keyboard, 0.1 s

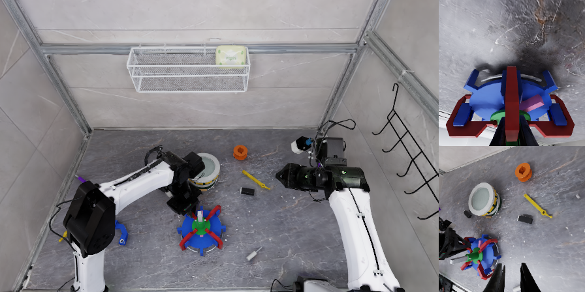R 194 635 422, -43 74 52, 89 45 10, 18. L -95 802 384, 18 97 -17, 67 0 74, 10. Camera 885, 0 76 65, 100 0 0

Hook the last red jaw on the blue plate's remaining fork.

R> x1 L> x10
